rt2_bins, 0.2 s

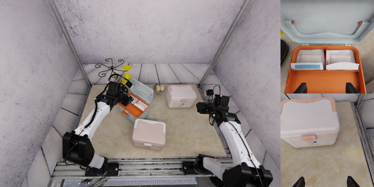R 329 -352 245, 75 -5 -65, -7 -100 0, 58. L 392 138 256, 58 -48 -66, -64 -77 1, 50. Camera -121 75 900, 65 -2 -76, -2 -100 1

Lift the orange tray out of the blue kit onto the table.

0 128 128 128 128 128 128 90 131 131 128 127 129 145 113
